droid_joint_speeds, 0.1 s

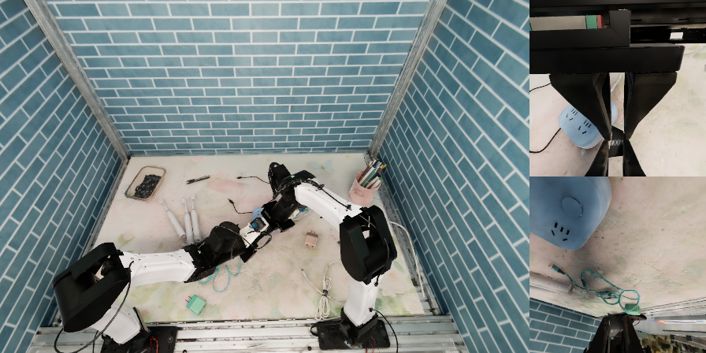R joints 28 105 83 -61 -28 83, 284 -63 113, -14 47 -87, -81 -56 -17, 13. L joints -53 92 40 23 -3 11, 270 -41 113, 57 -67 -47, -81 -56 -19, 14. Camera -133 -47 881, 65 -2 -76, -3 -100 0

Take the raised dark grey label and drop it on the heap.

[-0.10, 0.03, 0.04, -0.05, 0.00, -0.10, 0.61, 0.03, -0.15, -0.16, -0.01, 0.03, 0.01, 1.00]
